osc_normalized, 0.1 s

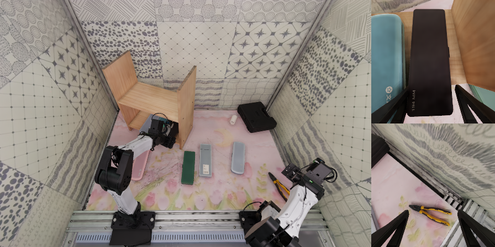R 152 -485 152, 41 -50 -76, -77 -64 0, 92. L 415 163 86, 53 -31 -79, -48 -88 2, 82. Camera -122 63 898, 63 -1 -78, 0 -100 1

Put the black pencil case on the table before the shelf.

[0.000, 0.000, 0.000, 0.000, 0.000, 0.000, -1.00, 0.000, 0.000, 0.000, 0.000, 0.000, 0.000, -0.78]
